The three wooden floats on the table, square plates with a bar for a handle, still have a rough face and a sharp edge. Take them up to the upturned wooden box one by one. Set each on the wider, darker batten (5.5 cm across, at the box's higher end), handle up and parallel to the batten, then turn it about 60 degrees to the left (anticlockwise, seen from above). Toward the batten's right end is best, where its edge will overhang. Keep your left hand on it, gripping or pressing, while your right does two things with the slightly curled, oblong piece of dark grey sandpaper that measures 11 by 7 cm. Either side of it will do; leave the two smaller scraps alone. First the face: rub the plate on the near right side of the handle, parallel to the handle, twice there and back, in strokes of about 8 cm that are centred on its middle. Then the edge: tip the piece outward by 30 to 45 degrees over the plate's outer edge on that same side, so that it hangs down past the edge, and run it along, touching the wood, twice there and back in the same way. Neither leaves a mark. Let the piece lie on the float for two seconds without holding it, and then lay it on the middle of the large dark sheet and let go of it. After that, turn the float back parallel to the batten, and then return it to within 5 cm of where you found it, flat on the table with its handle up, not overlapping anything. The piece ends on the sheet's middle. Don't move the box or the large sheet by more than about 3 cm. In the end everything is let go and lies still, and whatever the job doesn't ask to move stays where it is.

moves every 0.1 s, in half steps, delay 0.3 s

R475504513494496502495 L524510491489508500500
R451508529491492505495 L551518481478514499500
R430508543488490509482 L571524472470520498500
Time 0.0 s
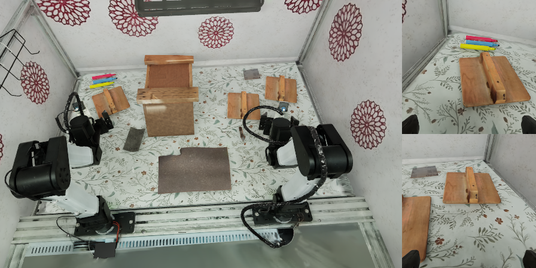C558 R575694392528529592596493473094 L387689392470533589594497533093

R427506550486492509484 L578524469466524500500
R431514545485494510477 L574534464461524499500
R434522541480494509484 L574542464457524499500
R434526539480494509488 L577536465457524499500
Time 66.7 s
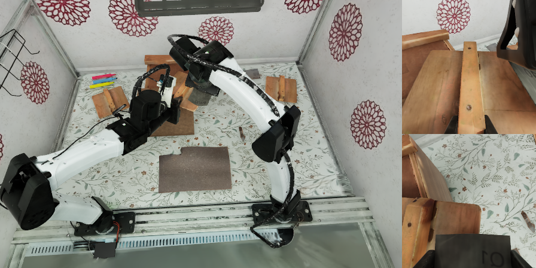C558 R502648392509582557593514466064 L479654385540535584590501457019

L496546484485506512490
L498544484485506512490
L498544484485506512490
L498544484485506512490
R497510503497500499500 L496544484485506512490
R496518506497502497500 L498544484485506512490
R495522508498502494500 L498544484485506512490
R496522508497502492500 L498544484485506512490
R498518507500502494500 L496544484485506512490
R498514507500502494500 L496544484485506512490
R498514507500502494500 L496544484485506512490
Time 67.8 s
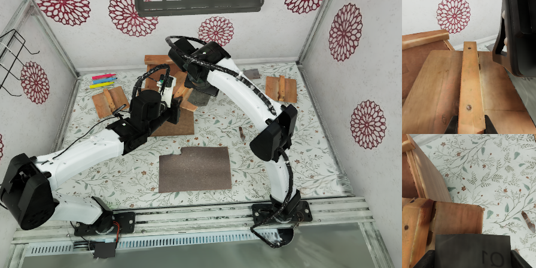C558 R501651394511583555593511465064 L479654385540535584590501457019

R498512507 L498544484485506512490
R500508504 L498546484485506512490
L498544484485506512490
L498544484485506512490
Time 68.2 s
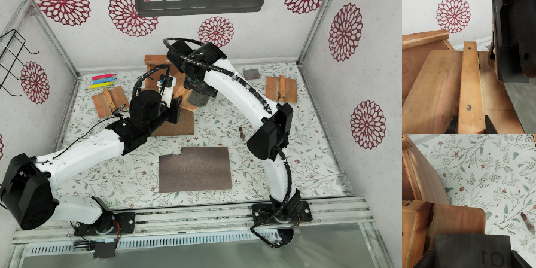C558 R501653395513583555593508465064 L479654385540535584590501457019

L496544484485506512490
L496544484485506512490
L496544484485506512490
L498544484485506512490
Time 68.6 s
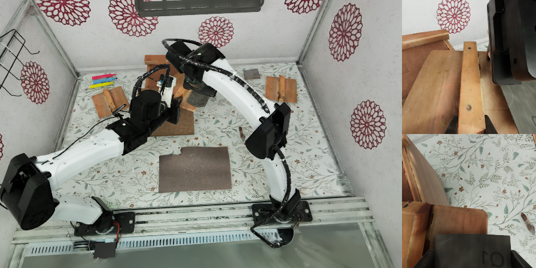C558 R501654395514583555593508465064 L479654385540535584590501457019

L498544484485506512490
L498544484485506512490
L498544484485506512490
R500502500500500500514 L498546484485506512490
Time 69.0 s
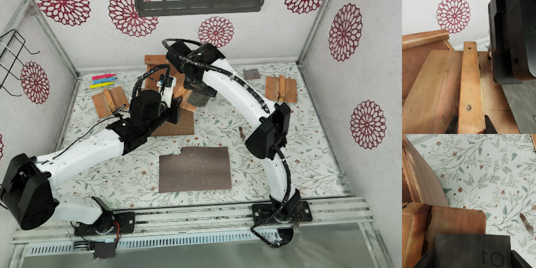C558 R501653395514582555593507464064 L479654385540535584590501457019

R500502500500500500514 L496544484485506512490
R500502500500500500510 L496544484485506512490
L496544484485506512490
L498544484485506512490
L498544484485506512490
